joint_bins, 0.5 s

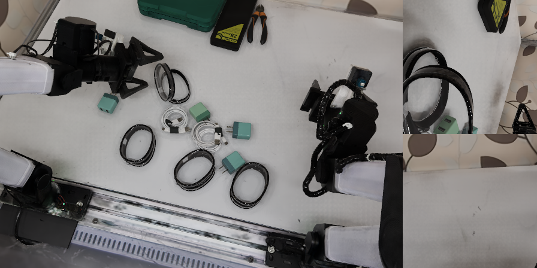R joints 3 84 14 54 7 3, 362 -296 107, 96 -5 -26, -6 -100 -3, 93. L joints -11 84 33 10 35 -64, 330 143 97, 51 -68 -52, 31 -42 85, 92. Camera -85 -81 698, 42 10 -90, 22 -98 0

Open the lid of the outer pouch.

128 128 128 128 128 128 255 100 160 207 21 77 130 254
